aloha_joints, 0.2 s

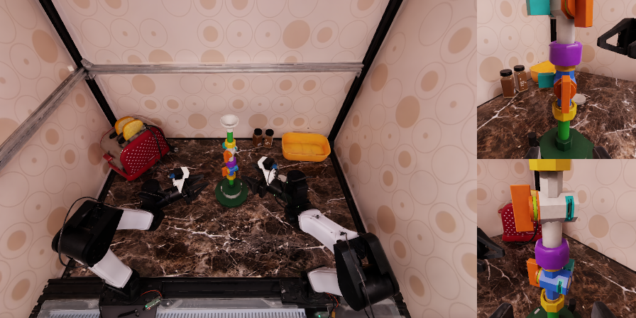R joints 22 75 33 37 -34 -3, 343 -104 237, 63 77 -6, 77 -63 0, 57. L joints -18 95 29 67 43 -1, 340 76 187, 50 -87 3, -87 -50 1, 36. Camera -131 -52 878, 64 -1 -77, -1 -100 1
[-0.322, 1.654, 0.508, 1.172, 0.744, -0.020, 0.40, 0.381, 1.302, 0.577, 0.652, -0.598, -0.052, 0.65]

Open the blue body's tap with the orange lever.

[-0.315, 1.646, 0.485, 1.176, 0.757, -0.017, 0.40, 0.381, 1.302, 0.577, 0.652, -0.598, -0.052, 0.66]
